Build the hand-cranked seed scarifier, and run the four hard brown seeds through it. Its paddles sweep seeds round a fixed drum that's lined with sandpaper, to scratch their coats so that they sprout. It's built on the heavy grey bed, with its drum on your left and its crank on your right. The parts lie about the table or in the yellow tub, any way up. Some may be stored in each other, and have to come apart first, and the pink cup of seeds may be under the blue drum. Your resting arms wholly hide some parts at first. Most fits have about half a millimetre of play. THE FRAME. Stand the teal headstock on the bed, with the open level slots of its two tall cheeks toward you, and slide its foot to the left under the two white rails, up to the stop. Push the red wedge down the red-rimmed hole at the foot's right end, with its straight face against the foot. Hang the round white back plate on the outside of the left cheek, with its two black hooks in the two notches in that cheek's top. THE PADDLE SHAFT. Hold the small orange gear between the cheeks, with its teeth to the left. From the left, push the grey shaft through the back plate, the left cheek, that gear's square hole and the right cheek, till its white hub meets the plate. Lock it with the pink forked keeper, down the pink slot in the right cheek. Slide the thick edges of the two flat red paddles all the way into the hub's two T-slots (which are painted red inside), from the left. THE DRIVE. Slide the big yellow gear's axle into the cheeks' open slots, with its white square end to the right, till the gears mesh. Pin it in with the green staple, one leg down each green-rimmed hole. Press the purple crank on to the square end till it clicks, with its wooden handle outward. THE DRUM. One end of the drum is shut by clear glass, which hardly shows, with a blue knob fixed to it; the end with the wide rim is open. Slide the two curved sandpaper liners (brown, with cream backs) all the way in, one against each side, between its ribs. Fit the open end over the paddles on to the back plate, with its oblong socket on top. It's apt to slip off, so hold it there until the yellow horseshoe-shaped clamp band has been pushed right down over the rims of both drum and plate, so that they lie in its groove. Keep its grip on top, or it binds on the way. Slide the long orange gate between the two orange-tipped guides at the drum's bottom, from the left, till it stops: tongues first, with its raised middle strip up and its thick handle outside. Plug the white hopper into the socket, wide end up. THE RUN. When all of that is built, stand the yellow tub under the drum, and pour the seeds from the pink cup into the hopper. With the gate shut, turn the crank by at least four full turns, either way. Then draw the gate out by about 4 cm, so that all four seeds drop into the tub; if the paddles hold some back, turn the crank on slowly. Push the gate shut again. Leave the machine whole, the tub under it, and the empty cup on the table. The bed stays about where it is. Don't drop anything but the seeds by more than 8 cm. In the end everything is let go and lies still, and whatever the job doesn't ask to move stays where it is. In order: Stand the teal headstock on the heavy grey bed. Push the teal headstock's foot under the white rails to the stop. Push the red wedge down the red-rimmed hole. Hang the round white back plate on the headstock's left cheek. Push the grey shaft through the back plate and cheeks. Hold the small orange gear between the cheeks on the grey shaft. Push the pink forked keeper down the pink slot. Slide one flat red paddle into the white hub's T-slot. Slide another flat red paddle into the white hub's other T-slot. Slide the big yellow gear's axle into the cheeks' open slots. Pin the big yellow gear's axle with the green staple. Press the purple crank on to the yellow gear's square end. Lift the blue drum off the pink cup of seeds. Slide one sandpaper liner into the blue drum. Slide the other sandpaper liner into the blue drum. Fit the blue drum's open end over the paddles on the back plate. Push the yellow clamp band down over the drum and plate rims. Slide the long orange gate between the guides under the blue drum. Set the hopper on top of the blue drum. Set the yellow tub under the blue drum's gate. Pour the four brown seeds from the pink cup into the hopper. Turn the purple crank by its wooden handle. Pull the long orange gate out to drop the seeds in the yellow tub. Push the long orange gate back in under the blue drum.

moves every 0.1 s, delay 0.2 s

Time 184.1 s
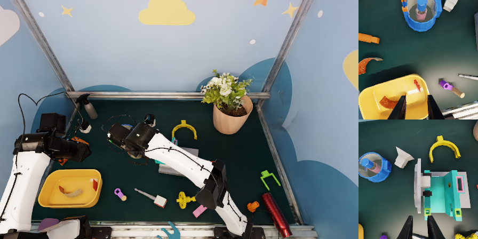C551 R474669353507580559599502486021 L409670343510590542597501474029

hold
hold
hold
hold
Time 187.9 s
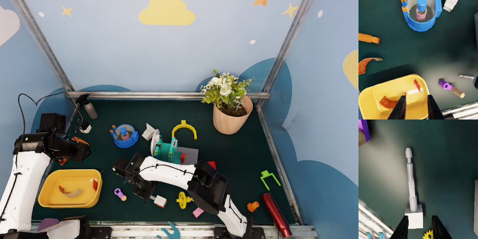C551 R471711320504600504545494589033 L409670343510590542597501474029

R501501490494497502500
R502501490494498501500
R501499492496498501500
R500497495497499502500
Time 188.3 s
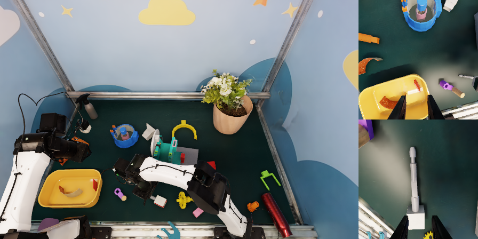C551 R471711319504600503544496590033 L409670343510590542597501474029

R501497497
R500497499
R499495501
R499495502
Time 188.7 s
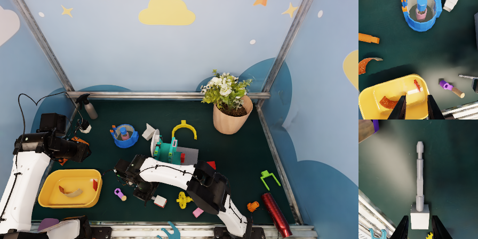C551 R472712317504600498542500591033 L409670343510590542597501474029

R499496502
R500498502
hold
hold
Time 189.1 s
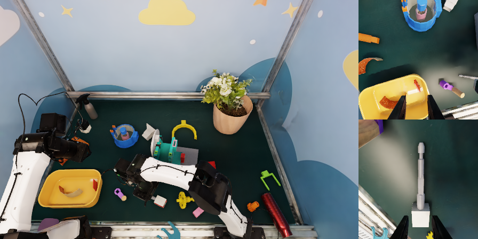C551 R471711317502600498542501591033 L409670343510590542597501474029

hold
R500509501
R501518501501500499500
R501517501
R501519501
R500519502
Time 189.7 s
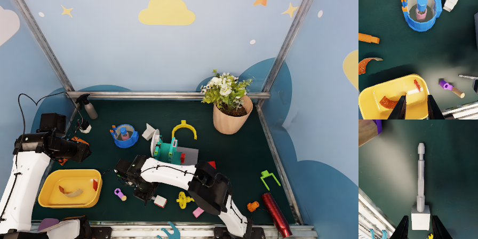C551 R471713317502600499542501591033 L409670343510590542597501474029

R502522501
R502522501
R500518501
R500517501
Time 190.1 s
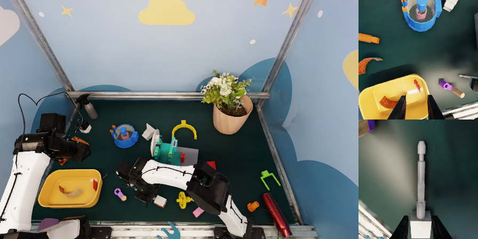C551 R472716317501600499542501591033 L409670343510590542597501474029

R502518501500501497500
R503521500500501496500
R504522500499501496500
R504522500499501496500
